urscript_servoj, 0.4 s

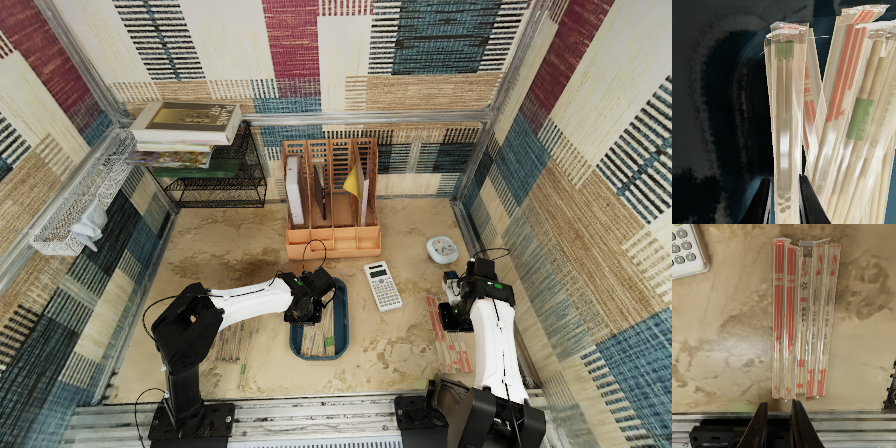R joints -20 63 51 -69 -3 -20, 180 -362 126, 14 0 -99, 0 -100 0, 18. L joints -52 110 73 -45 -8 -46, 253 28 28, 17 -1 -99, -8 -100 0, 19. Camera -112 -59 915, 63 -1 -77, -3 -100 -1
servoj([-0.3525, 1.0980, 0.8875, -1.2092, -0.0531, -0.3553]) # right
rq_move(204) # right
servoj([-0.9007, 1.9217, 1.2718, -0.7868, -0.1378, -0.7969]) # left
rq_move(203) # left

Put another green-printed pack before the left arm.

rq_move(205) # right
servoj([-0.8995, 1.9266, 1.2617, -0.7716, -0.1359, -0.7937]) # left
